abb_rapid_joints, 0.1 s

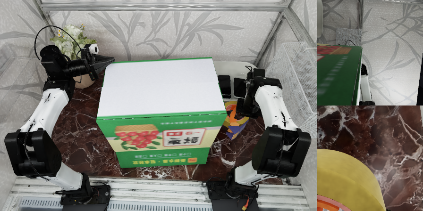R joints -13 86 72 -68 9 7, 274 -394 151, 10 -18 -98, -36 -92 13, 23. L joints 2 90 76 22 77 -102, 389 153 398, 26 -97 3, 8 5 100, 0. Camera -143 -19 878, 56 1 -83, -3 -100 -3
T_ROB_R: MoveAbsJ [-12.8,85.9,72.4,-68.2,8.9,6.7], vmax, fine, tool0;
T_ROB_R: g_MoveTo 23.4;
T_ROB_L: MoveAbsJ [1.9,89.9,75.8,21.7,77.0,-102.3], vmax, fine, tool0;
T_ROB_L: g_MoveTo 0.0;

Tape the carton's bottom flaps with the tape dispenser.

T_ROB_R: MoveAbsJ [-18.4,88.1,65.6,-63.4,3.3,5.4], vmax, fine, tool0;
T_ROB_R: g_MoveTo 7.6;
T_ROB_L: MoveAbsJ [2.8,91.1,75.6,19.9,81.9,-99.3], vmax, fine, tool0;
